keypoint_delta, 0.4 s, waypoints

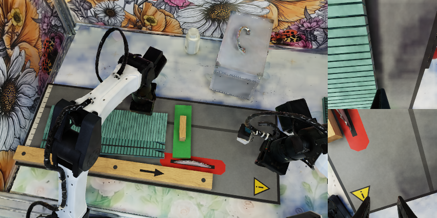R 260 759 226, -24 96 13, 48 0 88, 37. L -73 818 411, 2 100 4, 17 -4 99, 0. Camera 896, -2 89 45, 100 2 0

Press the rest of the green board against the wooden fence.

R500500500502500504498500496 L543499496504496524505500524
